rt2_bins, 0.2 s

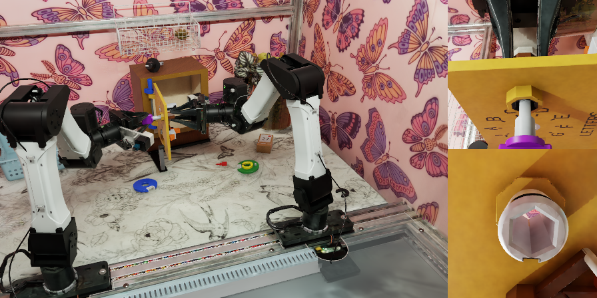R 361 -31 210, 19 98 1, 5 0 -100, 21. L 358 57 211, 45 -89 2, 7 1 -100, 28. Camera -685 148 715, 82 -26 -51, -30 -95 0

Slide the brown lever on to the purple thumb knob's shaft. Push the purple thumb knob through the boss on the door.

0 128 128 128 128 128 128 203 128 125 128 128 128 128 188
